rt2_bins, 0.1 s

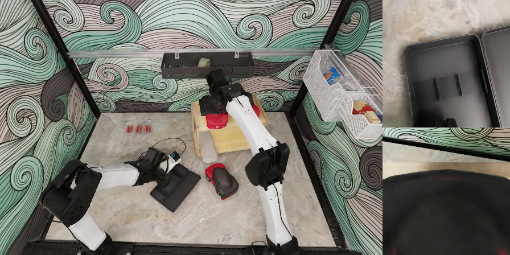R 516 -99 250, 59 10 -80, 18 -98 0, 84. L 309 92 29, 38 -40 -83, -72 -69 1, 3. Camera -128 -43 859, 66 5 -75, 3 -100 -4

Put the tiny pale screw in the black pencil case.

0 128 127 126 127 129 128 72 128 128 128 128 128 128 255
